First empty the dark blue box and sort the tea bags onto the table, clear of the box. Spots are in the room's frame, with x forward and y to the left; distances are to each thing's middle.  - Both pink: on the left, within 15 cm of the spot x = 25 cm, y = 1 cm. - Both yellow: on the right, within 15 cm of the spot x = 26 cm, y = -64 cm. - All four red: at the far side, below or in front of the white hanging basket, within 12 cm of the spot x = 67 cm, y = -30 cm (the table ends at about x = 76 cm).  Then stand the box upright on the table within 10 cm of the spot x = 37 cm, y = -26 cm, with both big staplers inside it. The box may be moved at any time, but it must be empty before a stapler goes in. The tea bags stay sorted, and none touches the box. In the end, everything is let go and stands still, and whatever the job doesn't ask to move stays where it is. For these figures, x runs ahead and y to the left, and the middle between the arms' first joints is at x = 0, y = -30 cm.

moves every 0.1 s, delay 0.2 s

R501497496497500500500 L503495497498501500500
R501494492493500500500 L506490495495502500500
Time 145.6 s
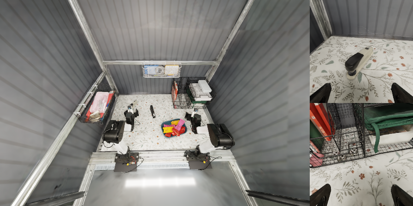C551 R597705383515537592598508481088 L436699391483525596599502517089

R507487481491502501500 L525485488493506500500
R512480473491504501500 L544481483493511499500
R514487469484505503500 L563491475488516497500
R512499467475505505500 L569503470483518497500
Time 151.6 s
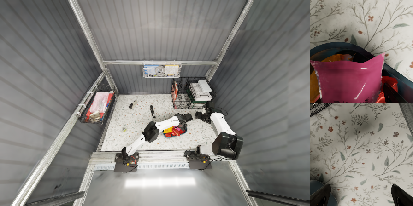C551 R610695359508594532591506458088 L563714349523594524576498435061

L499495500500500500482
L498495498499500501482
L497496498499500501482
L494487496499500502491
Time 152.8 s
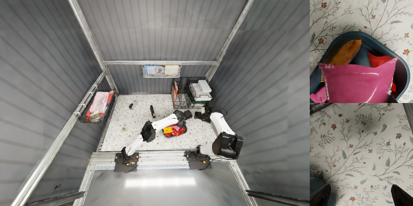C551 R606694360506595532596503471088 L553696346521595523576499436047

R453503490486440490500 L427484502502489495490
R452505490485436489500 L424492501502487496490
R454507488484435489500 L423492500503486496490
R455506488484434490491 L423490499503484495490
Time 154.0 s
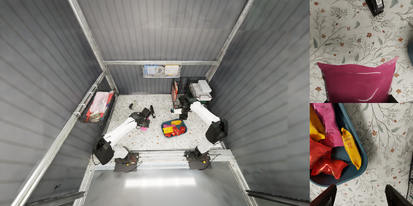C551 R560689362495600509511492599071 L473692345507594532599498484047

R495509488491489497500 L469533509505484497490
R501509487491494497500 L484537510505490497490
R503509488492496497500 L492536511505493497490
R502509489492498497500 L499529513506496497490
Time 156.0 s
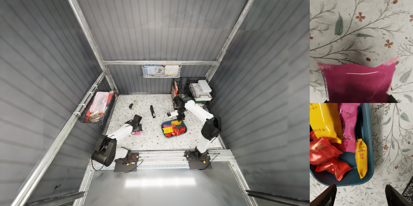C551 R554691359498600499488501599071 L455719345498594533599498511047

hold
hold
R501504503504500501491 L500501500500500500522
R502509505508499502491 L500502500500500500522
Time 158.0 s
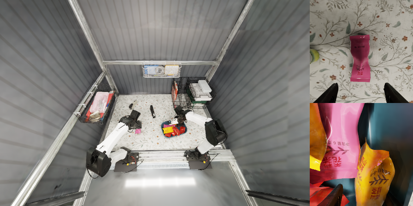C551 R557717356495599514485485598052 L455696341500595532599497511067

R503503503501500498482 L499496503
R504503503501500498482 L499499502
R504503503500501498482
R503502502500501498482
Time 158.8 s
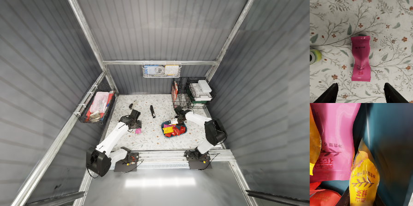C551 R557717357495599515485484598020 L455694342498594533599498511067

R502501501500500499491
R502501501
R502501500
R503501499499501498490
R504495496
R504488493497500498490
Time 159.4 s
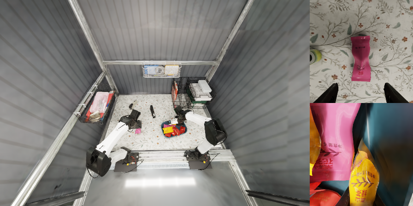C551 R557717357495599515485484598020 L455694342498594533599498511067

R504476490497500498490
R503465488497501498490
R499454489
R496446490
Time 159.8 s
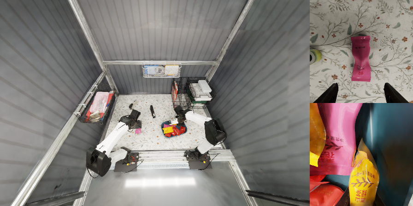C551 R559715356498599512484488598020 L455694342498594533599498511067

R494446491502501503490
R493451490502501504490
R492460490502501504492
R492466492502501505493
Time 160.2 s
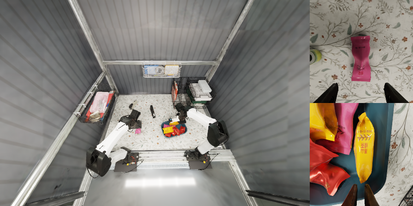C551 R559703357500599513484487598008 L455694342498594533599498511067

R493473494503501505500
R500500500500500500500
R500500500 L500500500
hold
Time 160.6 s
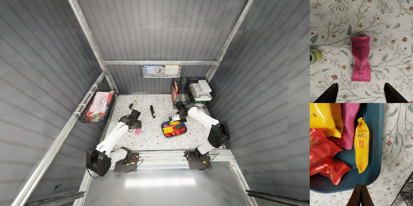C551 R559698356501599513484487598000 L455694342498594533599498511067

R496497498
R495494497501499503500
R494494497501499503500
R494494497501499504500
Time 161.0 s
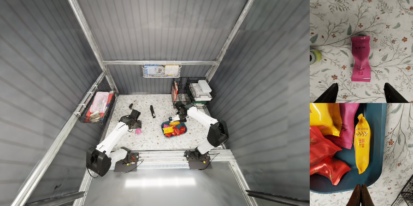C551 R560699356503599512484489598000 L455695342498594533599498511067

R493494497501500504540
R494494498501500504540
R490497499501500508535
R487500499500500511512
R486504499498501514506
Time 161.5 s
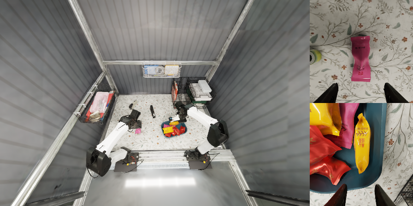C551 R559699356503599512484488598042 L455695342498594533599498511067

R486507498496502515500
R488509500496503515500
R488510501497503514500
R488515502498501512500
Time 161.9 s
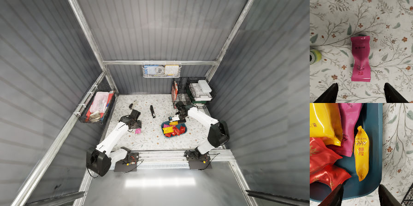C551 R557700356492599510487489598050 L455695342498594533599498511067

R488519504499500509500
R489525504500500506500
R490530505500499504500
R491531503499499503500
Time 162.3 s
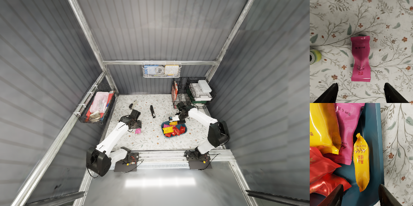C551 R555705356484598509489489599050 L455695342498594533599498511067

R491528502499499502500
R492523500499498502500
R493520497499498502500
R494515495
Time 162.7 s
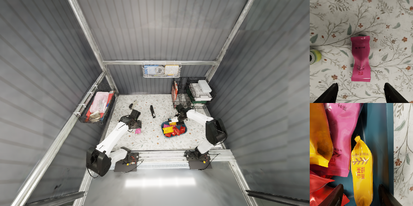C551 R554713357483598508489490599050 L455695342498594533599498511067

R495511495498499502500
R495507497498499502491
R495506498498499502491
R495506497498499501482
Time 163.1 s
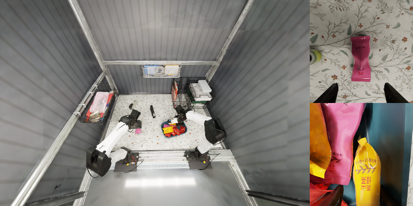C551 R554716356483598508489490599047 L455695342498594533599498511067

R496506497498499501482
R496506496497499501482
R496505496498499501483
R497504497498499501485
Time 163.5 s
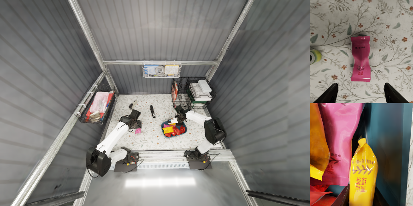C551 R553717356483598508489490599025 L455695342498594533599498511067

R497504496498499501487
R498504496498499501491
R498504497498500501491
R498503497498500501491
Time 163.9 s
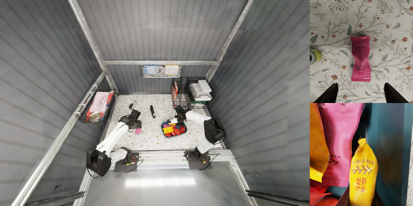C551 R553717356482598508488490599020 L455695342498594533599498511067

R498503497
R499502495
R500502494497500500490
R502494492496500499490
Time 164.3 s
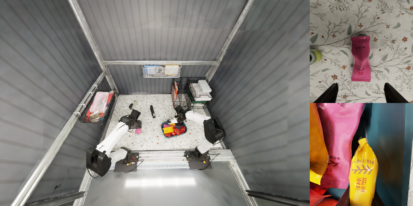C551 R553717356482598508488490599020 L455695342498594533599498511067

R503487489495500499490
R504474487495500498490
R507461488496500497490
R507448494
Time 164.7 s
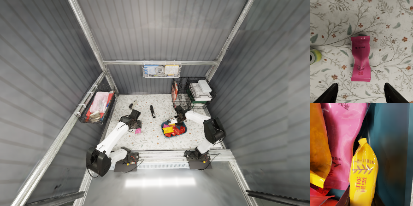C551 R552717354481598505487493599020 L455695342498594533599498511067

R507439499503502499490
R507438501505502499490
R507443501505502499490
R507452503506502499490
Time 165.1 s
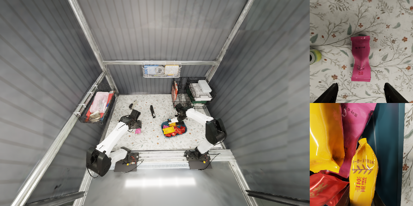C551 R552707352482598499486498599020 L455695342498594533599498511067

R506459504507502499490
R507468504507502499490
R507473505507502499490
R507476505507502499490
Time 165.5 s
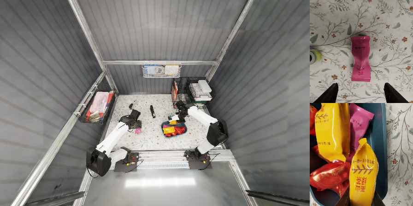C551 R552698352481598500486498599020 L455694342498594533599498511067

R507477506507502500490
R506477507508502500490
R506477508508502500490
R506480507507502500490
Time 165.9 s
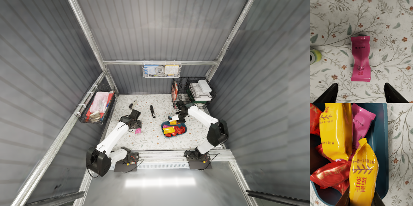C551 R552697352481598499486498599020 L455694342498594533599498511067

R506488505505502499490
R505498502502501497490
R505503502500501497490
R503503502
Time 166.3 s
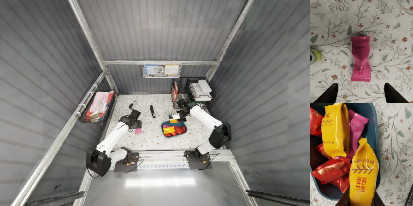C551 R552691353480598506486491599020 L455694342498594533599498511067

R501502502
R500502501
R500502501
R499502501
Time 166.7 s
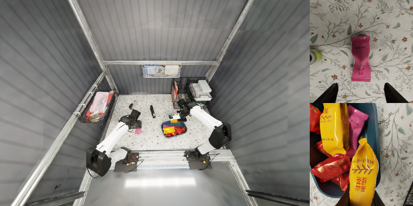C551 R553691353482598506487491599020 L455694342498594533599498511067

R499502501
R499502501
hold
hold
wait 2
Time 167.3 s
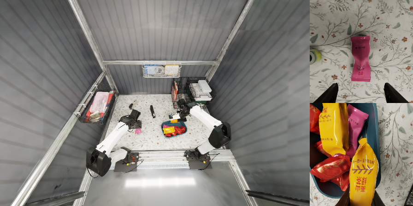C551 R553692353482598506487492599020 L455694342498594533599498511067

R507497502500503500490 L513499500500501498500
R515495504500506500490 L526499500500503495500
R528493508500511500490 L547498499499504492500
R536492510500514500490 L560498498497503489500
R547493513501518501490 L574497498495499486500
R554493516501521501490 L581497498493495484500
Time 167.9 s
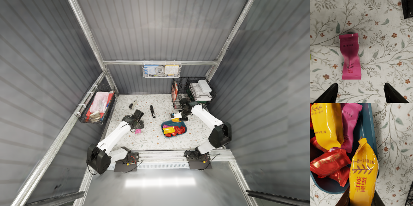C551 R559691356483598507495492600020 L464694341504595532600494505067

R559496518502522501490 L585497498490489484500
R560498520503522501490 L586497497488485484500
R554509521503519501490 L585498496486480486500
R548519523504516501490 L583498493484477488500
